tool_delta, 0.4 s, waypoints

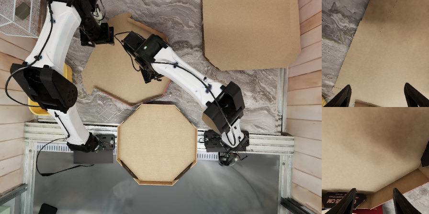R -21 670 150, 4 100 -3, 92 -2 38, 59. L -245 663 280, 1 100 -6, 100 0 8, 79. Camera 739, 0 100 2, 100 0 0

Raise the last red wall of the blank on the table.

R508499546502503502501 L504460510497505542501
